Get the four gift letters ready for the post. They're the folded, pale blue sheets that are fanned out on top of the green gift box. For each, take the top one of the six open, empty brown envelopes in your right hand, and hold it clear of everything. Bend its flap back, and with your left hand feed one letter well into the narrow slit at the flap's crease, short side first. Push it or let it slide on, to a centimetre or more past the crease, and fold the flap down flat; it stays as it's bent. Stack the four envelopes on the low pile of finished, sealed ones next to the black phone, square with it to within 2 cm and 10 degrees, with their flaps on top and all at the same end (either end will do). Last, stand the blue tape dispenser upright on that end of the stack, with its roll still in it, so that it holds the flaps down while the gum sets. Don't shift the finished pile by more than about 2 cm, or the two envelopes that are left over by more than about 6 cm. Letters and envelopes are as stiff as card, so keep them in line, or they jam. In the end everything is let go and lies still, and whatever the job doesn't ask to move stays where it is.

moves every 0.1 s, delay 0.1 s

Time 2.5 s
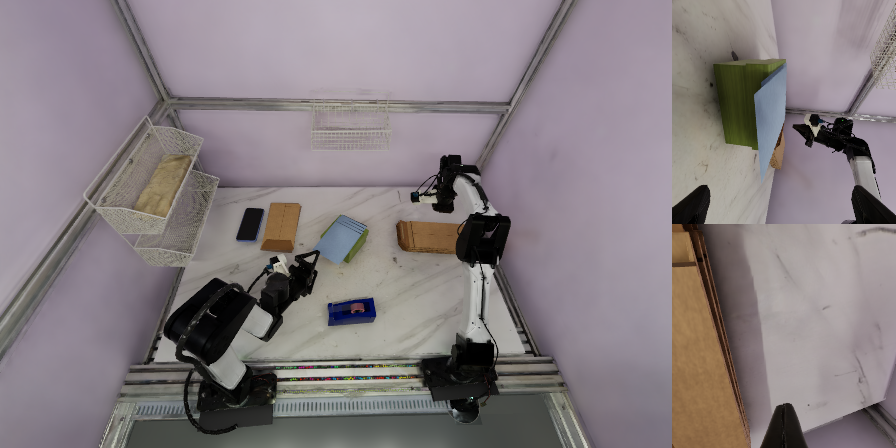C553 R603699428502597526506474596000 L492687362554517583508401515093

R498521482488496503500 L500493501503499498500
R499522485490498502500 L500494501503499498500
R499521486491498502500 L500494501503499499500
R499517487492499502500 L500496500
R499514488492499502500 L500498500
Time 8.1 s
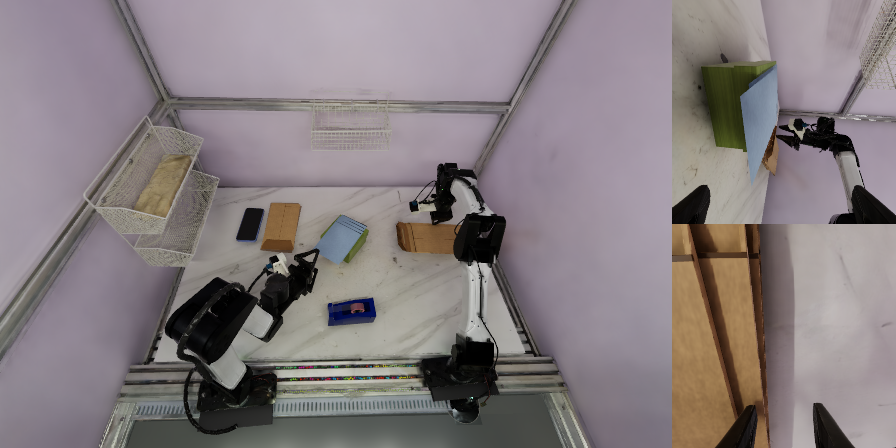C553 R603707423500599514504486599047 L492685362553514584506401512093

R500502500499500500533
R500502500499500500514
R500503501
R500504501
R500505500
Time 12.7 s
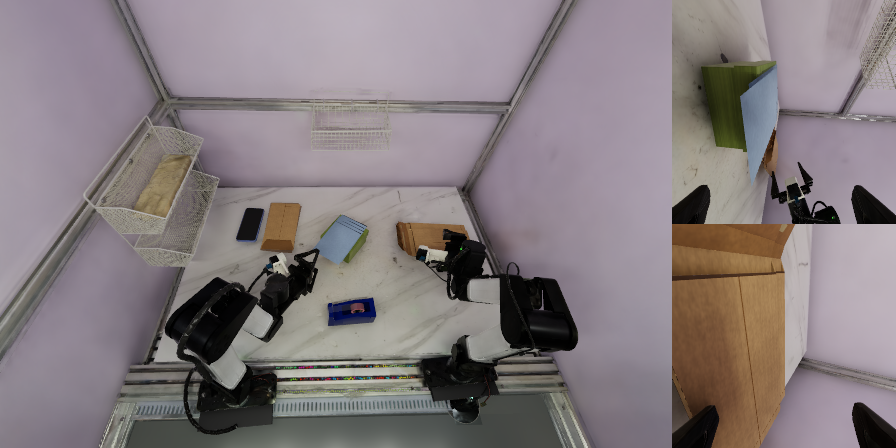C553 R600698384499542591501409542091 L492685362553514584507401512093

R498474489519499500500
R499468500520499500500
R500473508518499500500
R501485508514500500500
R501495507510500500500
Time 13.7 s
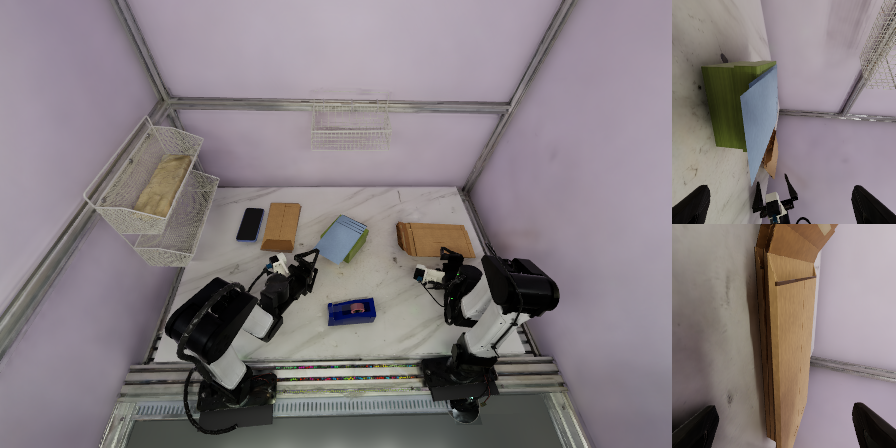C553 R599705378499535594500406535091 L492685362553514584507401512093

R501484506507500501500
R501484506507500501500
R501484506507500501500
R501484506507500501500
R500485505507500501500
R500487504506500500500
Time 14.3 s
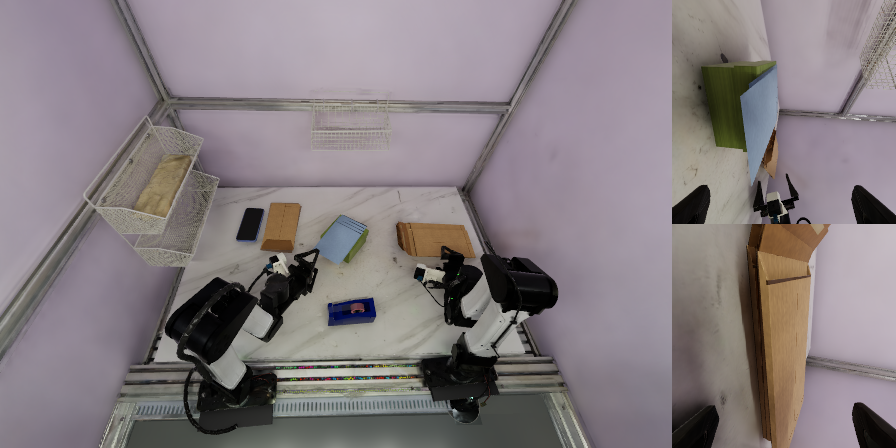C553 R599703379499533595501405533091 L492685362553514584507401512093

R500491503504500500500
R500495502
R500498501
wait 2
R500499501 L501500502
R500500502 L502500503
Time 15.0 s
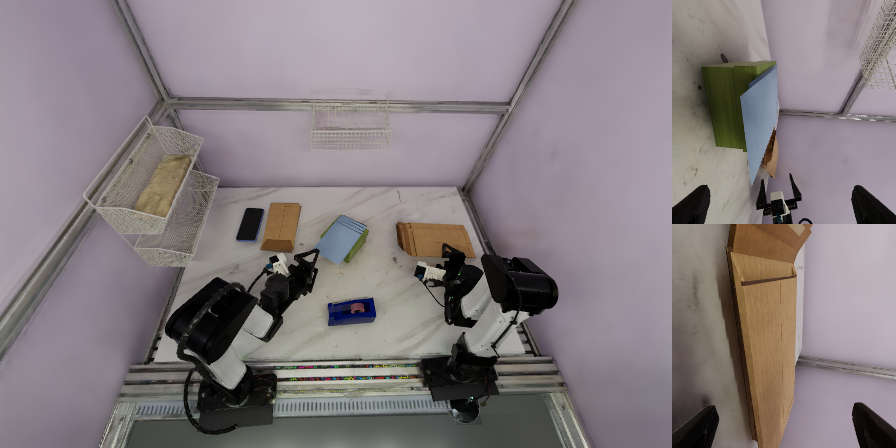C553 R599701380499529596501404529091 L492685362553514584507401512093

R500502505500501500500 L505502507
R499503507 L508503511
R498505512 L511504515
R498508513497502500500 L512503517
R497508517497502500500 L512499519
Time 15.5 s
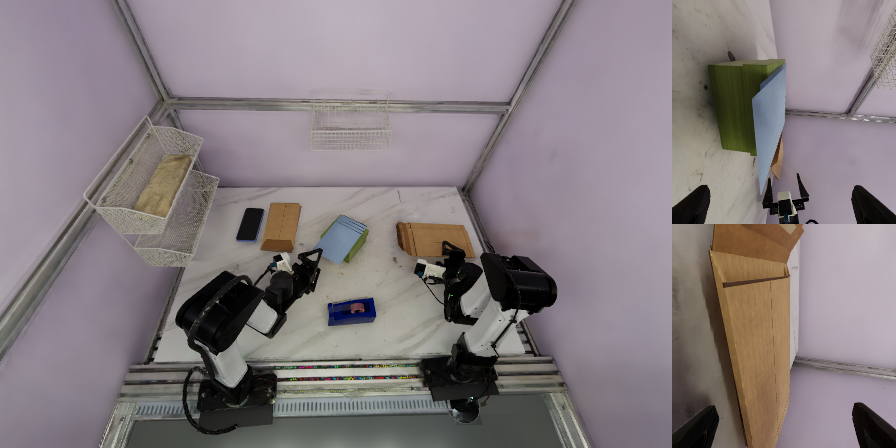C553 R599700383498527596501404527091 L495689366553517583508402515093

R499508518497502500500 L512496520503499498500
R500512515496502500500 L510492518503499498500
R500515511495502500500 L509492516503499498500
R499516505494502500500 L506494511
R499515502494502500500 L504499508
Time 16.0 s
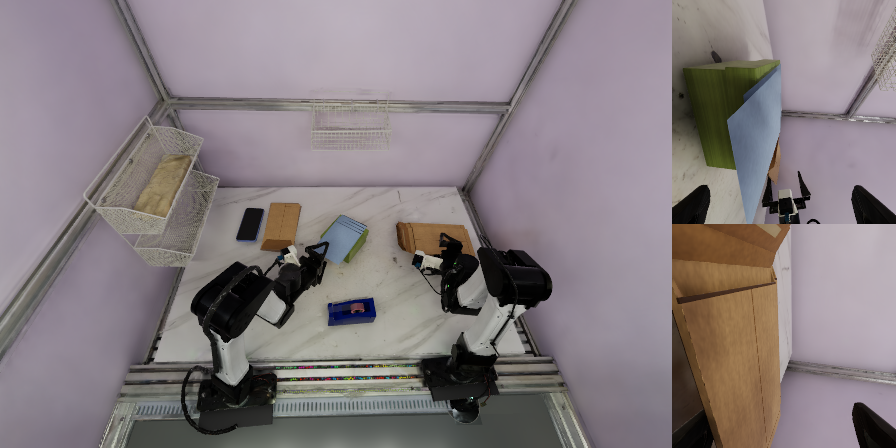C553 R598698390499525597501403525091 L500688372554514583507401512093

R500512500494502500500 L502500505
R500508499495501500500 L501501504
R500505499496501499500 L500501503
R500501500 L500501502
R500501500499501499460 L500500502500499499460
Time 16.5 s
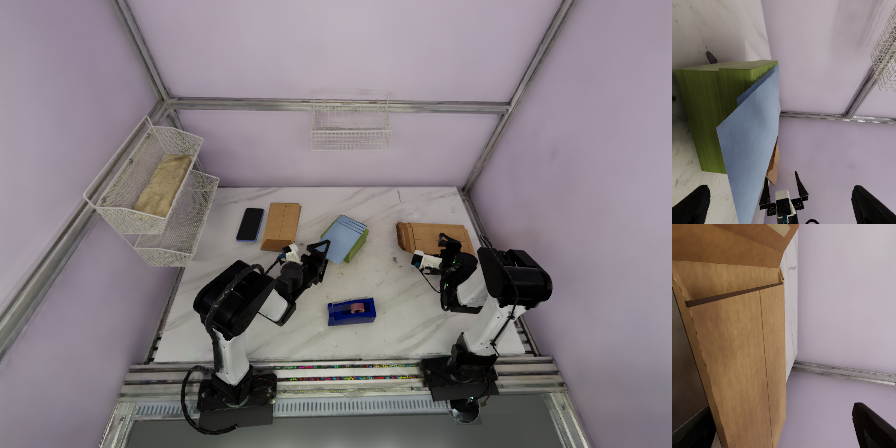C553 R598699390499528596502404528091 L500688373554514583507401512093

R500503500498501499460 L500500502500499499460
R500504500498501499460 L500500502500499499460
R500504500498501499460 L500498502500499499460
R500503501499501499460 L500497501500500499460
R500502501499501499477 L500498501500500500474
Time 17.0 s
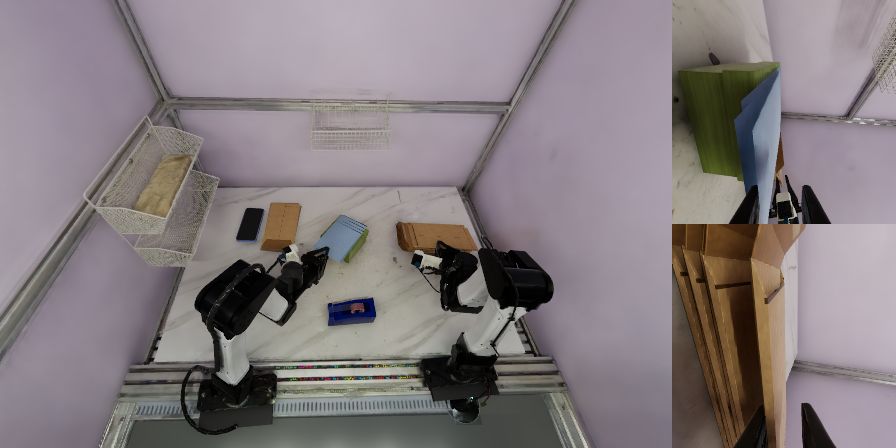C553 R598700390500529596502404529006 L500689373553514584506401513009

R500502501499500499495 L500499500500500500491
R500502500499500500495
hold
hold
R500503498497500500496 L500500499498500501500
R500505496494500500496 L499501499497500502500
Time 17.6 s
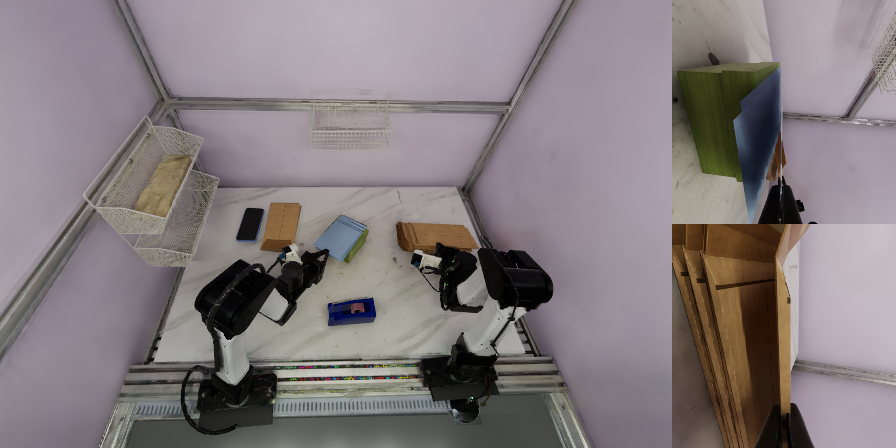C553 R598700390500529596502404529005 L500689373553515583507401514001

R498491497496499500496 L500487499
R496478498498497500496 L500475498
R494467501503494499496 L500464498500501500500
R492464502506490498496 L500461497501501499500
R486475502506484497496 L500470493500502500500
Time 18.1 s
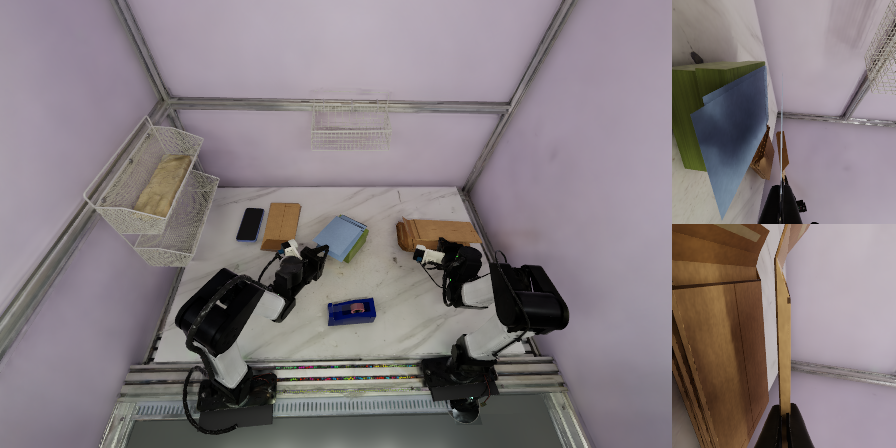C553 R597688391498525597500403525005 L500678373553513584506401512001

R481482501506480495496 L499481490
R465483504508475494496 L499487485498502501500
R450478506511471493496 L499488481498503501500
R434473508513468493496 L498489476499503501500
R422473508514467493496 L496493472498502501500
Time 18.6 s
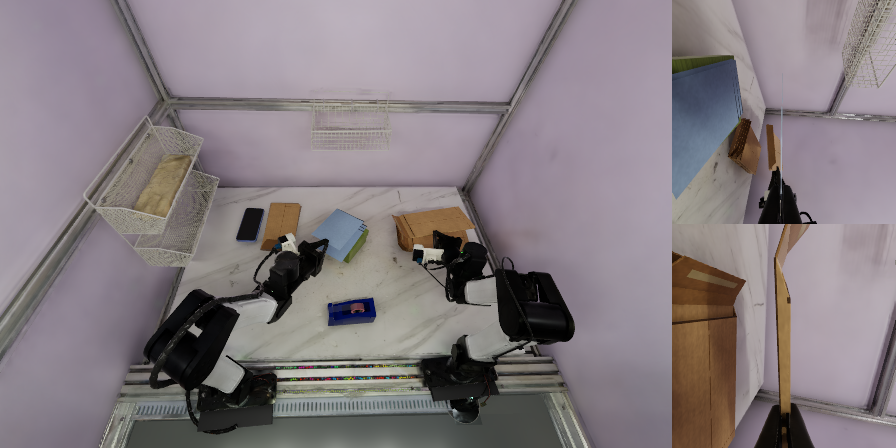C553 R585682393473518595489402515005 L499667369555511583505401510001

R415474504514466493496 L495498467497502502500
R415476501515466493496 L494501465497502502500
R421477496515467494496 L493501463498502501500
R426477492515468494496 L493502463
R442480488514471494496 L494503469498501501500
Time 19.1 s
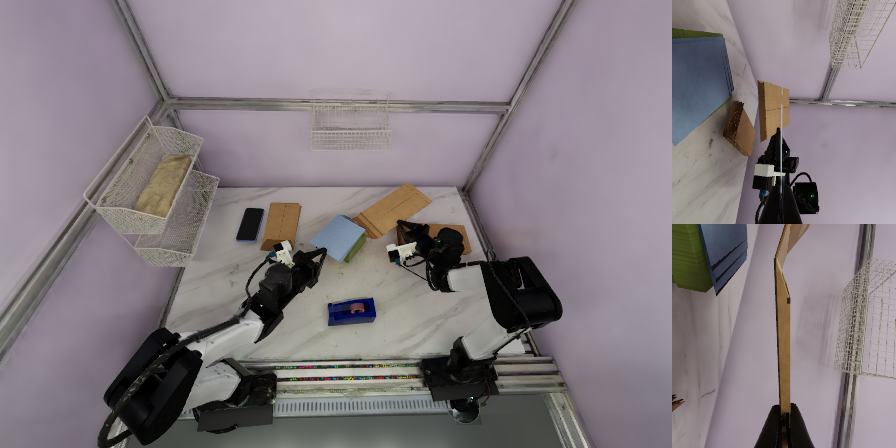C553 R552672394436507577480402492005 L498662355558509581505400508001

R453482485513474495496 L495504475499501501500
R472491487509481496496 L495509486
R482497488506486497496 L496513492497500502500
R490501492503491498496 L497513497497499502500
R493502495502494498496 L497510497
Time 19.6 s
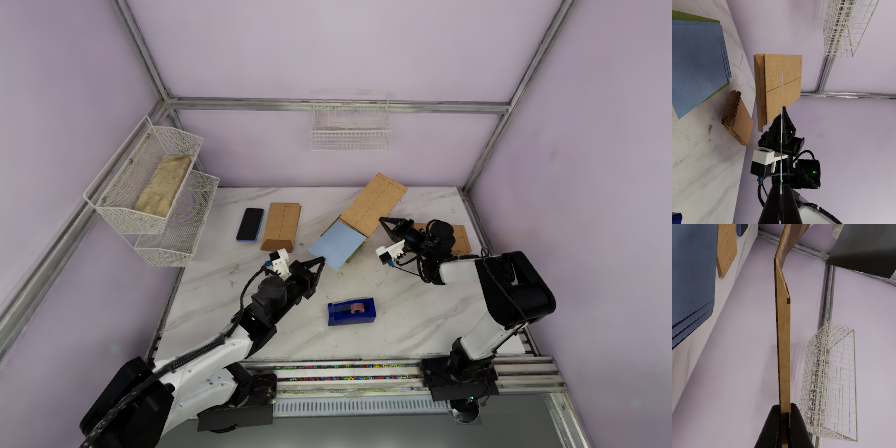C553 R540666390421502561480405477005 L498660349559509580504400508001

R495502498502496499496 L498509497
R496502499501497499496 L498508497
R497502499501497499496 L498506498
R497502499501497500496 L499502499
R497502500
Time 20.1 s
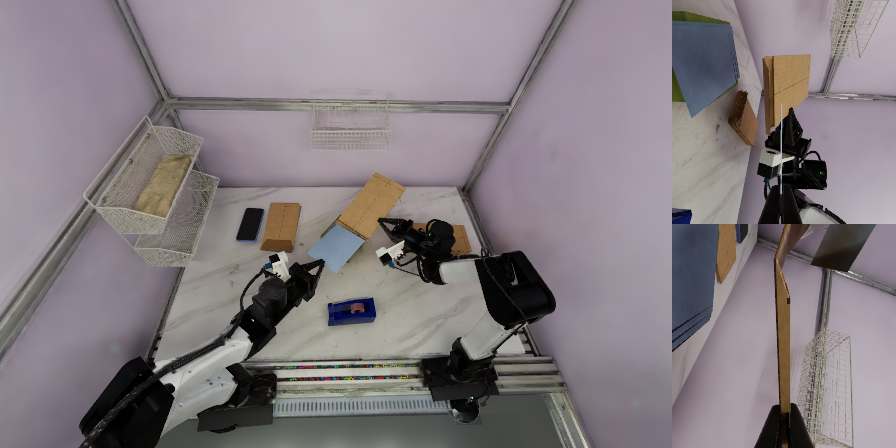C553 R540666390420502559480405475005 L497663348559511580505401509001

R498502500
hold
R500497500
R500498500
hold
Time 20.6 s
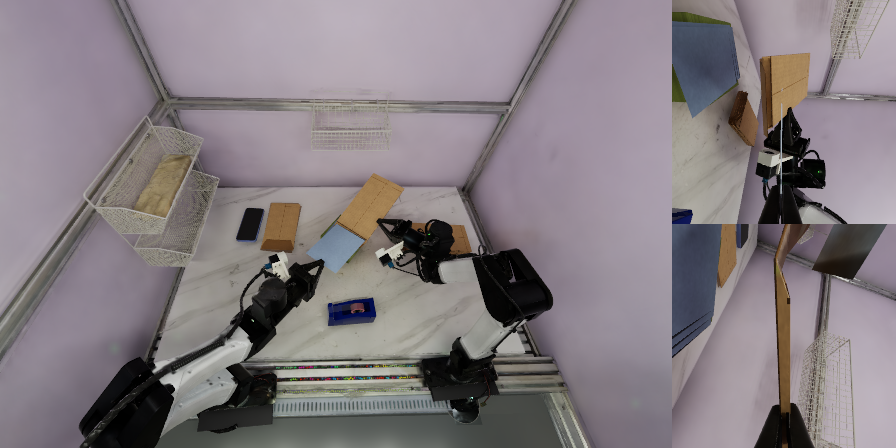C553 R539667390419501558480405474005 L497663348559511580505401509001

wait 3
R501500500
R501500499498500501496
R501500498495500504496
R502500497493499506496
R502500496489499509496
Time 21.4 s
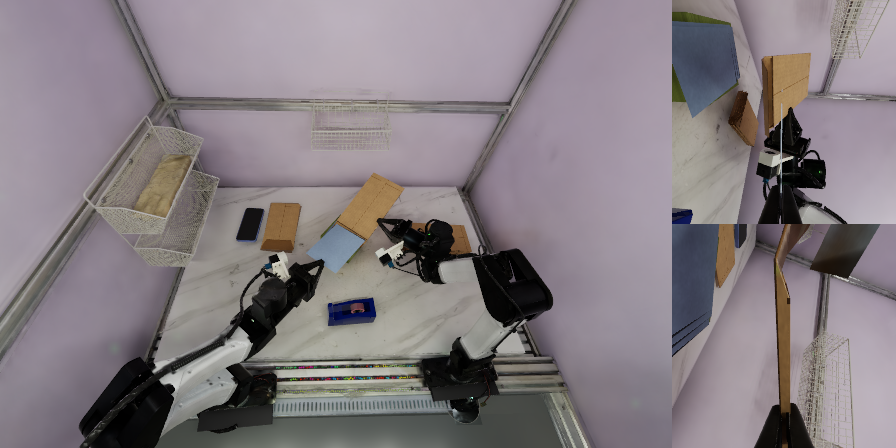C553 R539666390418501558482405476005 L497663348559511580505401509001

R503501495486498511496
R503503495483498513496
R504505495482498514496
R504507496483498513496
R504508496484499511496
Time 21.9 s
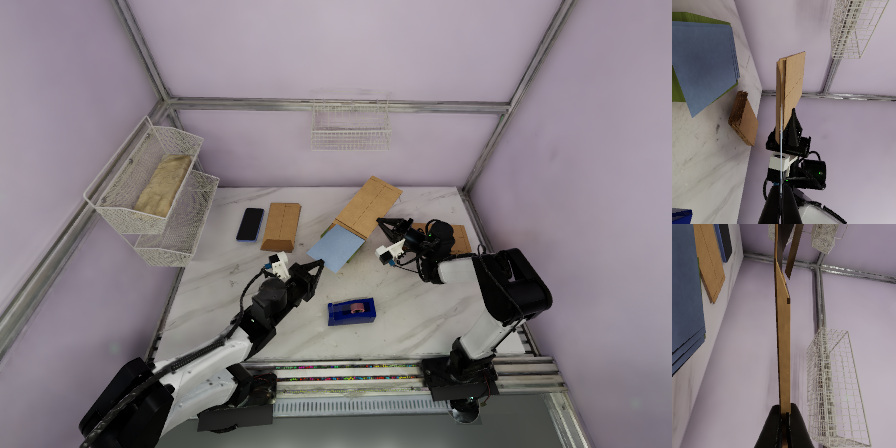C553 R538665389417497556496401490005 L497663348559511580505401509001

R504507497487499508496
R504505497490500506496
R504504497493500504496 L500502500
R504504497495500503496 L500503500
R504504497496500502496 L500503500
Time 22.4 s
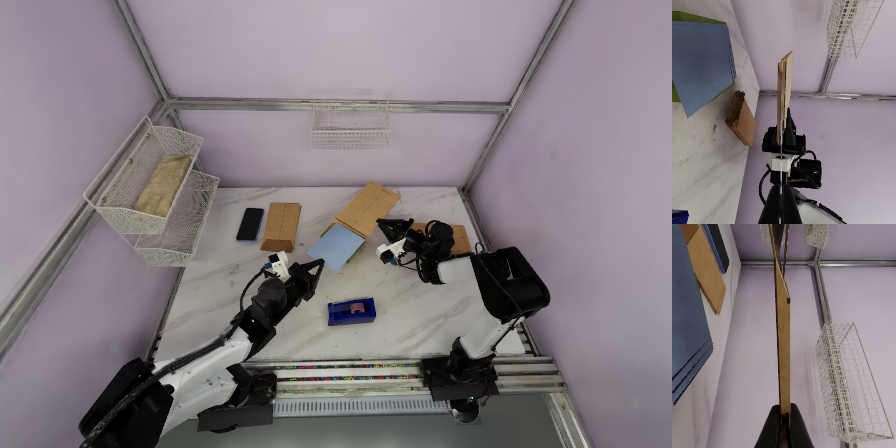C553 R538666389417498555502400499005 L497662348559509580504400508001

R504504497497500502496 L500504500
R504504498 L499504500
R502503498 L499504500
R501502500 L500503500
L500503500
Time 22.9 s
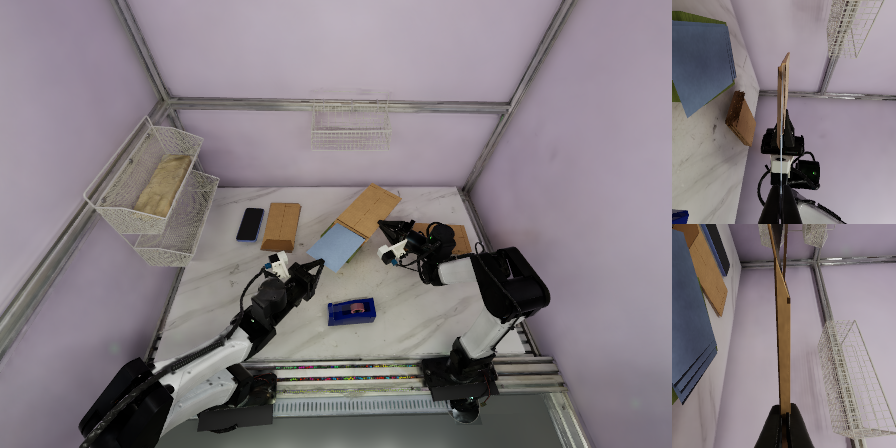C553 R539667388417497555504400502005 L497662348559509580505400508001

L500503500
L500503500
L500502500
L500502500
L500502500
L500502500
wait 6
L500501502
L501499503
L504498506501500500500
L506496509
R500497499 L509494513502500498500
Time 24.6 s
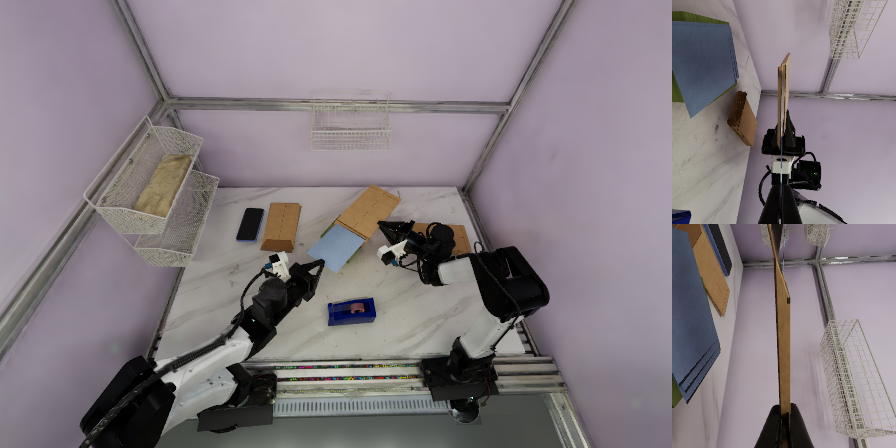C553 R539668388417498556504400503005 L498663349559510580505401509001

R499496498 L512491516503501498500
R499496498 L515491520504501497500
R499496498 L517490523505501496500
R499496498 L519492525505501496500
R499495498 L520494527506501496500
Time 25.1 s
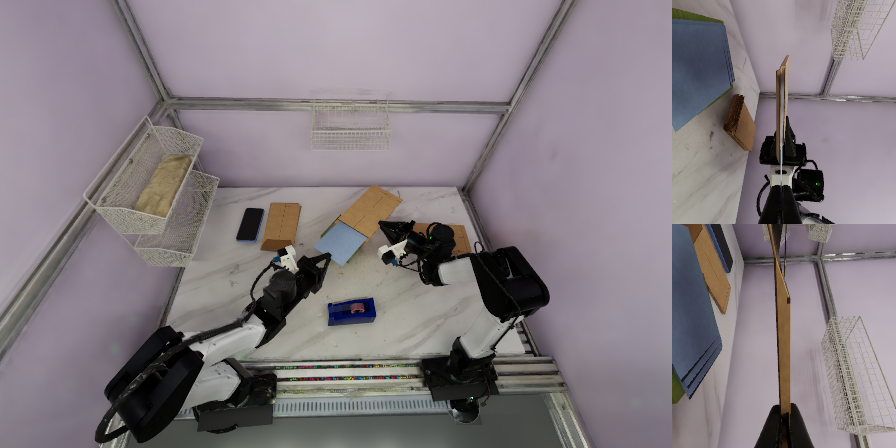C553 R540668389418499557503400503005 L503664356559509580504400508001

R499496498 L519495525505501496500
R499496498 L518496523505501497500
R498496498 L513495516504501497500
R498496499 L510495512503501498500
R499496499 L506494507
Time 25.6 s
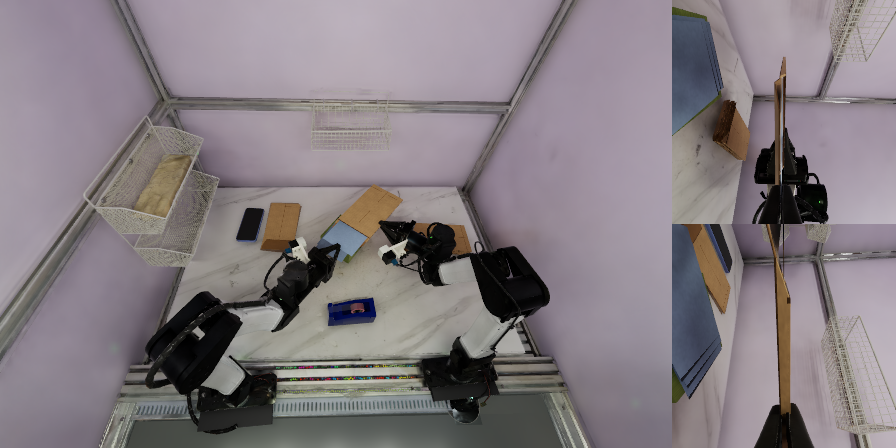C553 R540668389418499557504400503005 L509666364559505581502400504001

R499496499 L504494505
R499497499 L503494504
R499497500 L503494504
R499497500 L503494504
R499498500 L503495504
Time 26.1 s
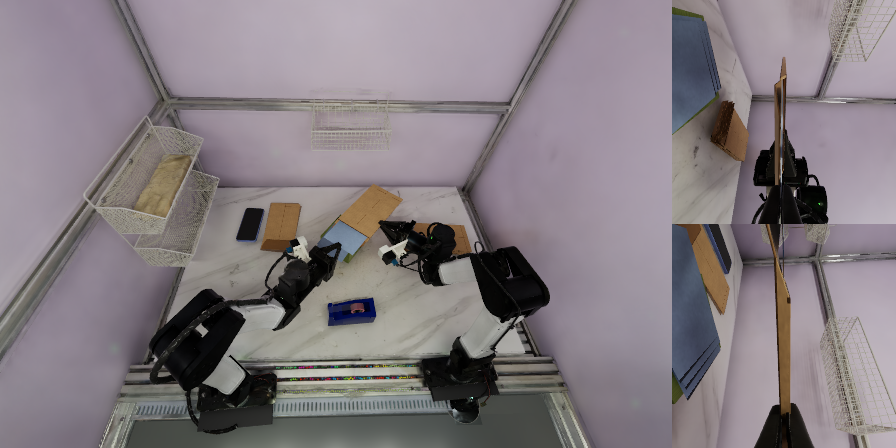C553 R540668388417498556504400502005 L509665365559504581501400504001

L503495503
L503497501
L502497500
L502497499
L501497499
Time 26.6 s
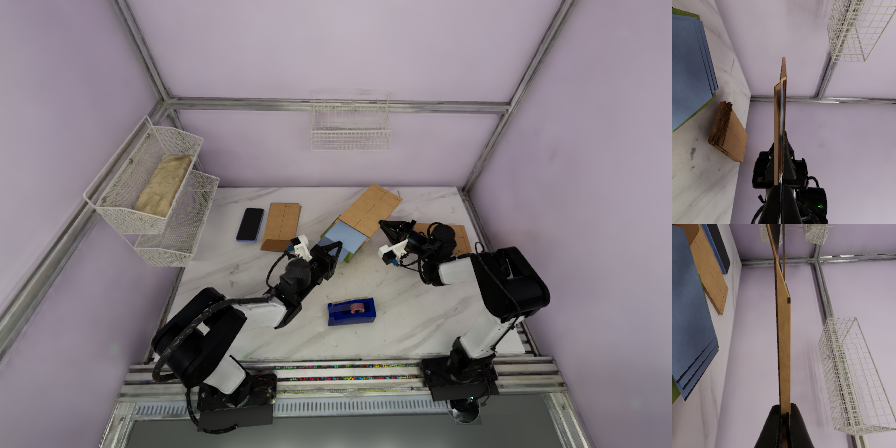C553 R540667388417498556504400502005 L510665365559504581501400504001

L501497499
L501497499
L501497499
L501497500
L501498500
L501498500
L501498500
L501498499
L501498500
L500498500
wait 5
L500499499500500499540
L500499499500500499540
R501502500 L499499501500499499530
R501503499 L497499502500498500506
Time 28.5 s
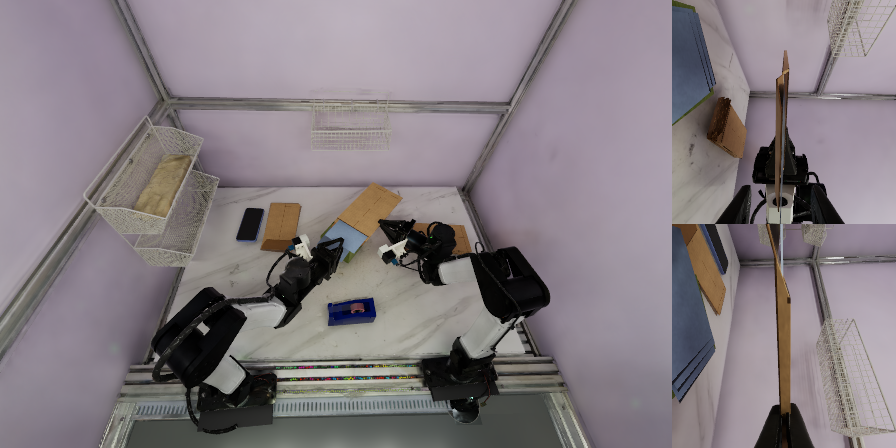C553 R540667388417497556504400501005 L511665365561503579501400504041

R501503499 L497499502
R501503499 L497499502
R501503499 L498499501
R501503499 L498499501
R501503499 L497499499
R501503499 L495500497
R501503499 L491499491
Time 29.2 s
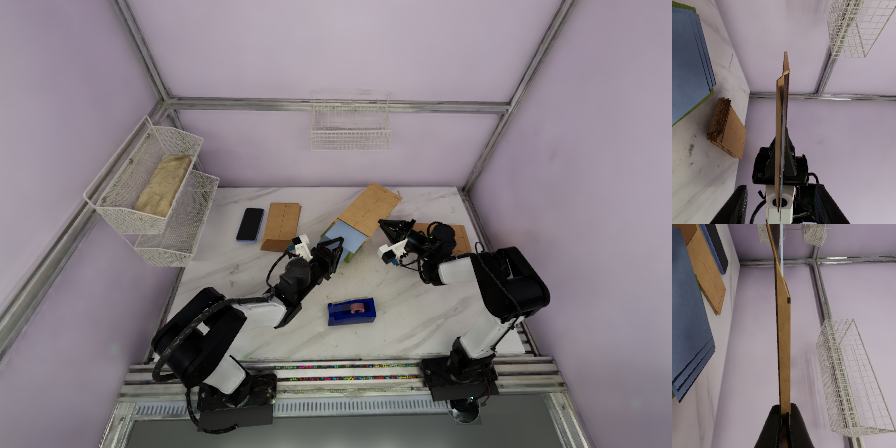C553 R540667388417497556504400501005 L510665365561503580501400504044

R501503500 L488499485
R501503500 L487500483
R501503500497500500496 L489503486
R501503500493500503496 L493506491
R500503500489500506496 L495508494
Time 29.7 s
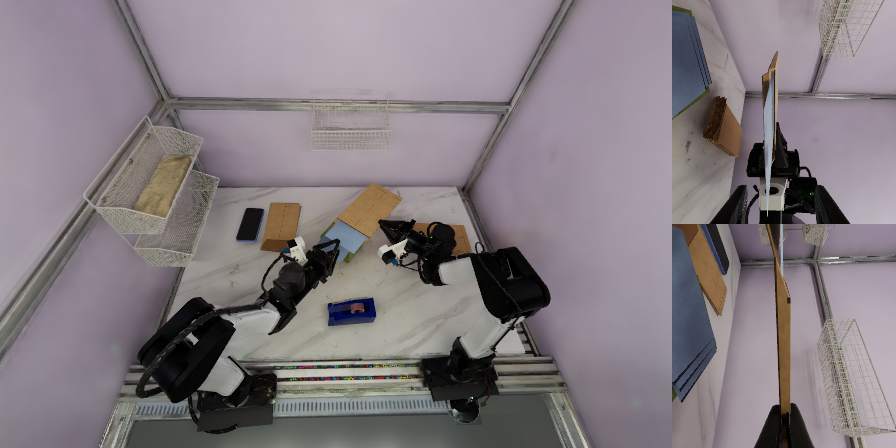C553 R540667388417498556504400502005 L508662361560501580499400502044

R500500500478499513496 L497508496
R500496500469499520496 L497507496
R500488501457499529496 L497508496
R500483501449499535496 L496510496498499502500
R500478502445499538496 L498513498495499504500
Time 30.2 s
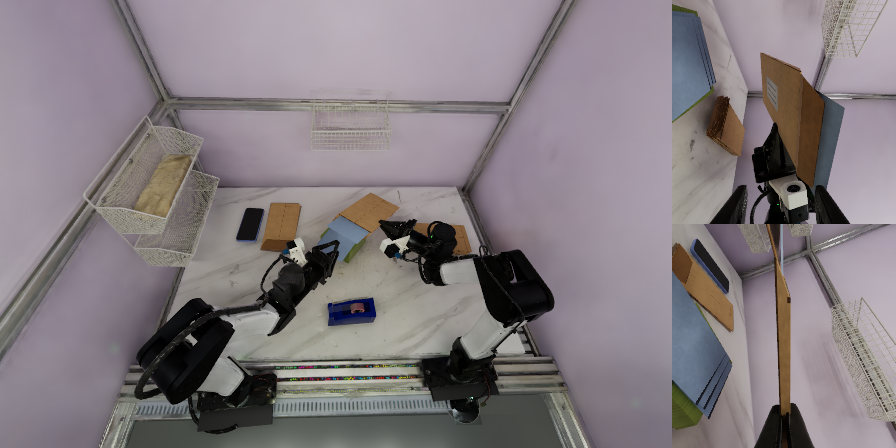C553 R540666387417499556523408532005 L507663361560502580500400503044

R500475504445499539496 L499514500494499506500
R499476505453499534496 L503507506491500508500
R499479505460499529496 L508496512490500509500
R499485505471499521496 L515477520491500509500
R500489505481499514496 L519468523491500510500
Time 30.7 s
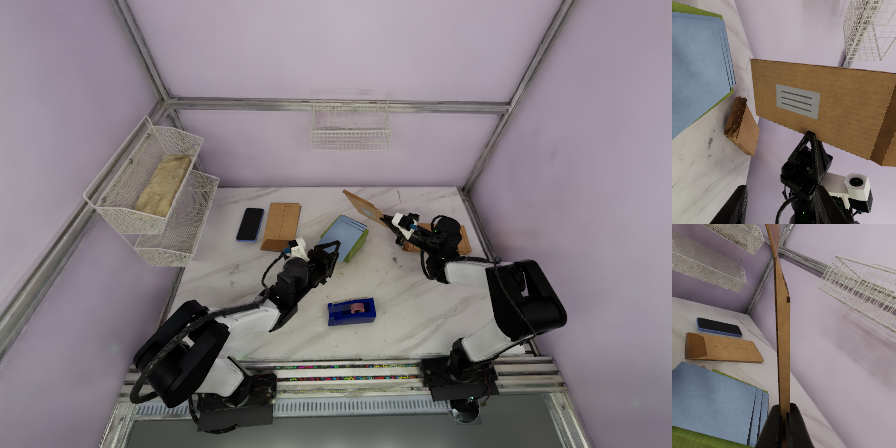C553 R539658386418498557552459575005 L509662364559514579507401512044

R500491505490499508496 L518468524490500510500
R499491504495500505496 L517473523490500510500
R499490504499500503496 L514489517490500510500
R499490504 L511504512491500510500
R500490504 L506517505492500509500
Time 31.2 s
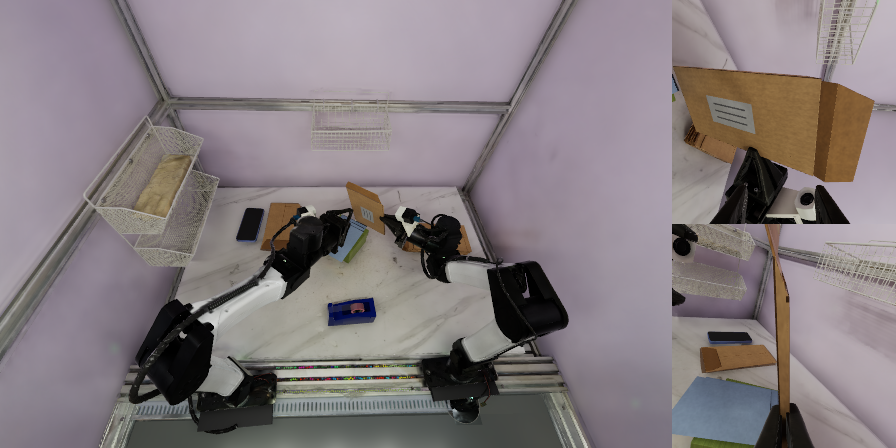C553 R539658387418499557554470578005 L516644374558518579510402515044

R499491503 L503517502494501507500
R499494502 L502512501496501504500
R500497501 L503506501498501503500
L503503502
L504501502
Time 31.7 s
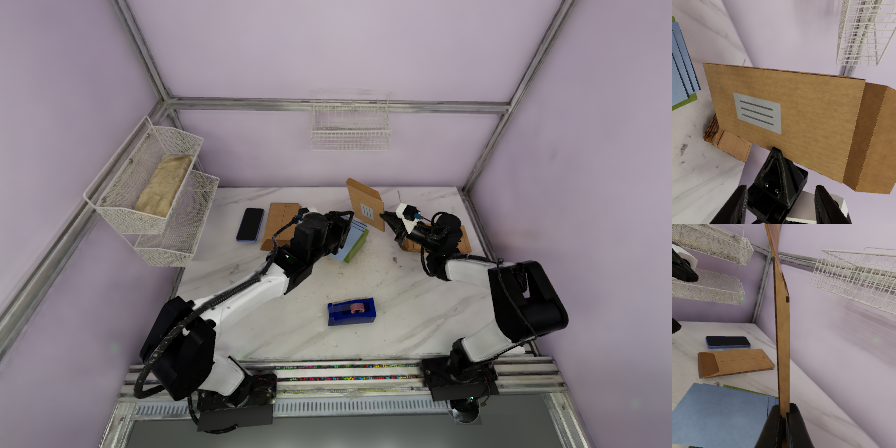C553 R539656387418497557555470578005 L516648374557527578516404521044

L503501502
L502501501
hold
hold
hold
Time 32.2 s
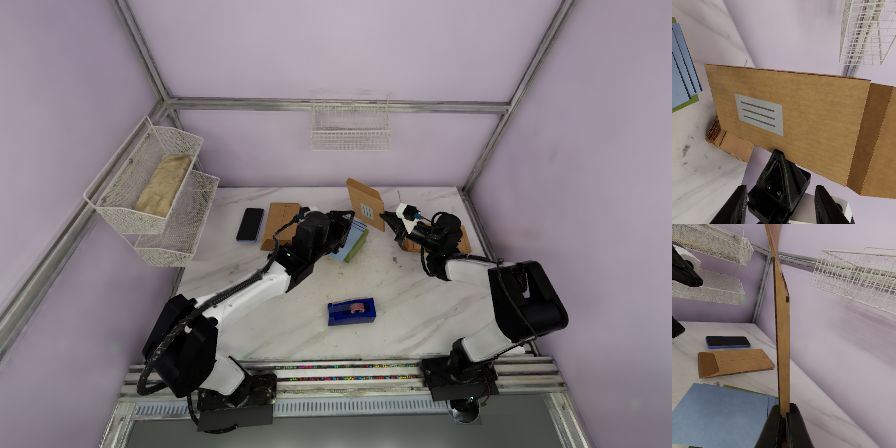C553 R539656387418497557555470578005 L517648375557527578517404522044

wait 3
R500500500508500495496 L501500500
R500500500516500489496 L501500499501501500500
R500500500527501481496 L500500500
R499501500536501475496 L499501500
R499501500543502470496 L498501500
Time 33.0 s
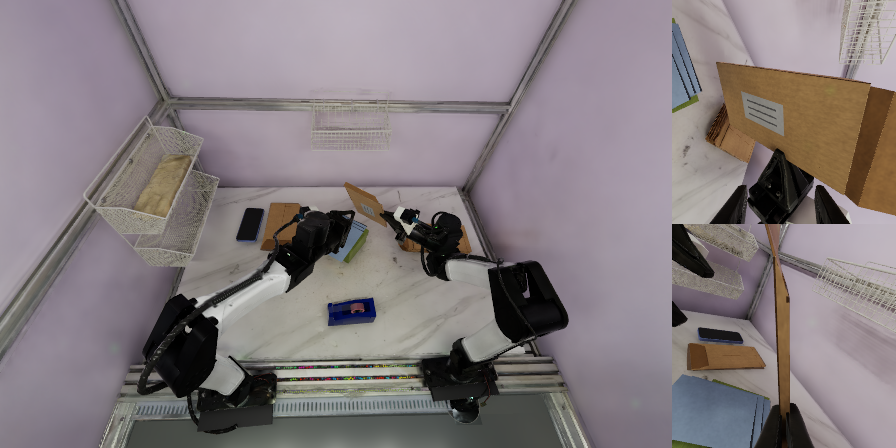C553 R539656388418497557551453572005 L517648375557527578517404521044

R500502500547502467496 L498501500
R500502500544502469496
R500502500540502472496
R500502500530501479496 L499501500
R500503500521501484496 L499501501
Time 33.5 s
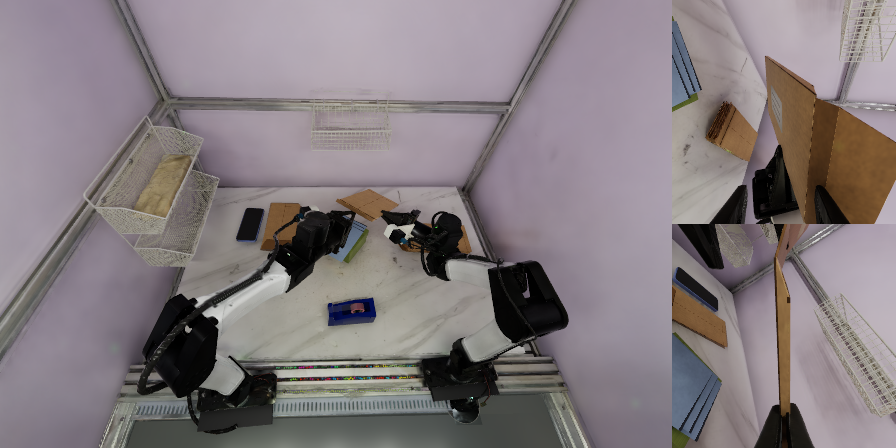C553 R539655388417496556526409532005 L517648374558527577518404521044

R500504500512501490496 L501501503
R499503499506500494496 L503502506
R500504500503500497496 L506505511
R500504500 L509506515
R500503500 L511503518500500499490
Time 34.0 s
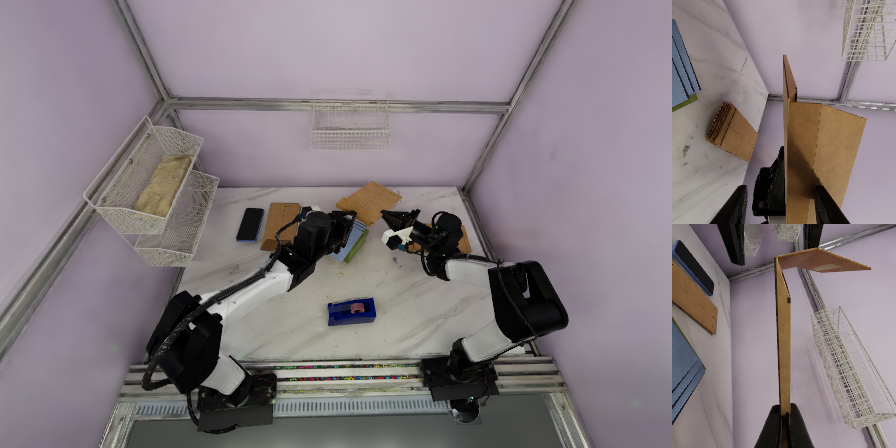C553 R540655388417496556519404522005 L519650376558528577518404521044

R500503500 L511501518501500499490
R500503500 L509499514501500499486
R500503500 L506498511501500499492
R499503499 L503496507501500499493
R499503499 L501495505
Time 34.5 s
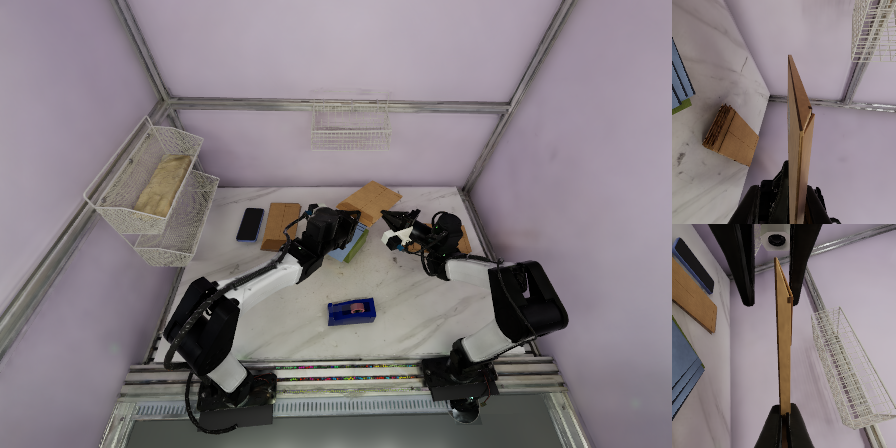C553 R540655388417497556518404521005 L522652381558528576518404521027

R500503500 L500494504
R500503500 L500495504
R500503500 L500495504
R500503500 L500495504
R500503500 L500496504500499500475
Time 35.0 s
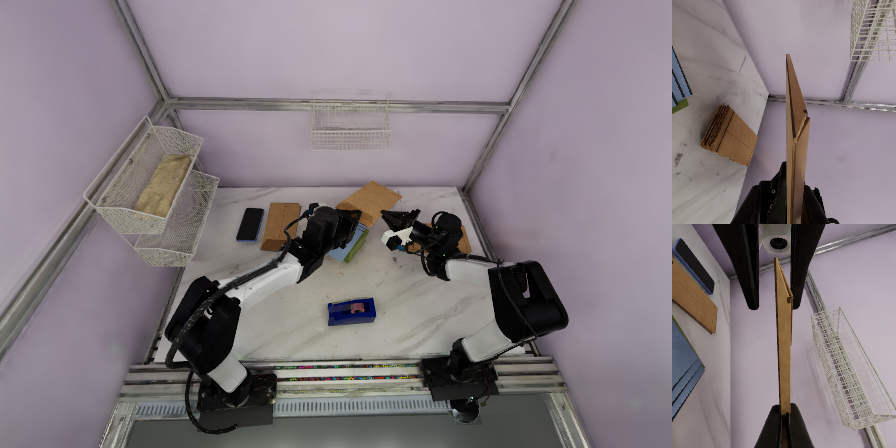C553 R539655388417497556518404521005 L522652381559527576518404521025

R500503500 L500498502500499500475
R500502500 L500501501499499500491
R500504500 L499504500499499501495
R500504500 L499504500499500501495
R500504500 L500504500499500501495
R500503500 L500504499
R500503500 L499503500
R500503500 L500503499
R500503500 L500503499
R500503500 L500503499
R500502500 L500502499
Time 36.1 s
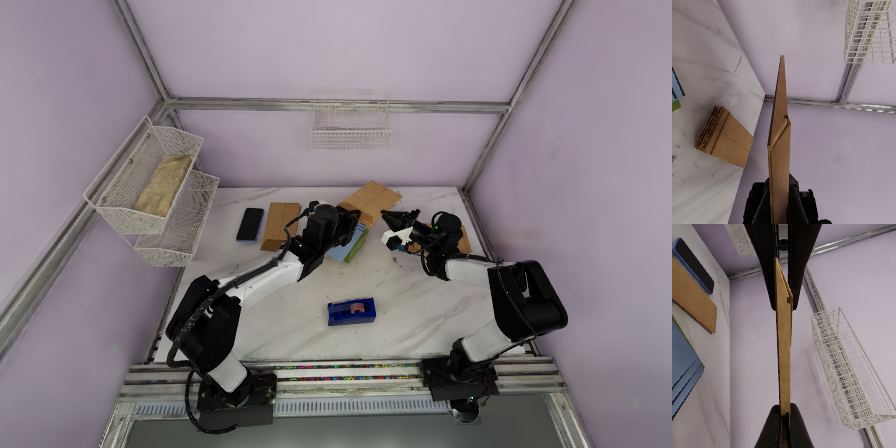C553 R539656388417497556518404521005 L523650382559526577516404521006

L500502499
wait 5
R500501500499500500530
R500501500499500500530
R500500500500500499520
L500498500
R500497500 L500497501
R500496500 L500496501
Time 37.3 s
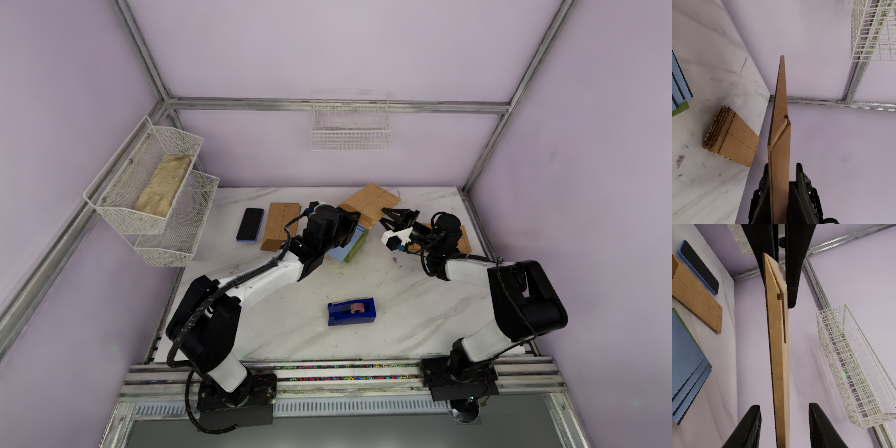C553 R539657388417499556518405524033 L522652382558528576520404521006

R500496500503500500500 L496495504501498497495
R500496499 L491494508502497496495
R500496499 L476494517503494496495
R500496500 L462494525504491495495
R501498506499502499500 L443502529505487495495
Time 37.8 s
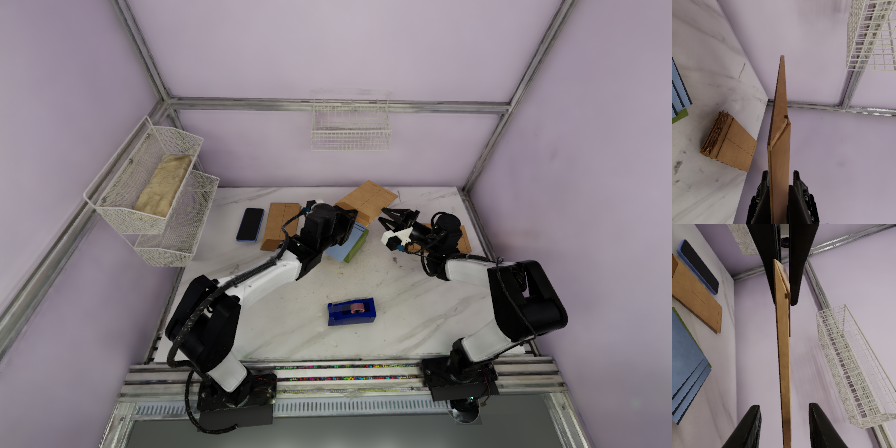C553 R539657388417498556518404523033 L517652386554527580517404521006

R502501511496504497500 L431507529506485495495
R506499527493508495500 L424516523507484495495
R510495540491512494500 L421516519508484494495
R517498557486516491491 L424519513510484494495
R525511567480520488491 L426520511511484494495
